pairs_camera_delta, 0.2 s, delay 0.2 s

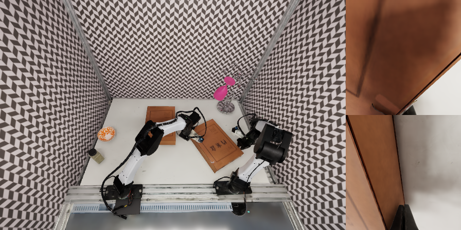R 431 219 926, -23 68 70, 89 -15 43, 0. L 105 146 988, 16 45 88, -54 79 -31, 0. Camera 889, 2 -63 -78

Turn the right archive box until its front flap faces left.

R: position x=-33 y=+32 z=-30 rotation rx=-0.3 ry=+7.2 rz=+13.0 | L: position x=+38 y=-53 z=+27 rotation rx=+6.1 ry=+5.6 rz=-14.5
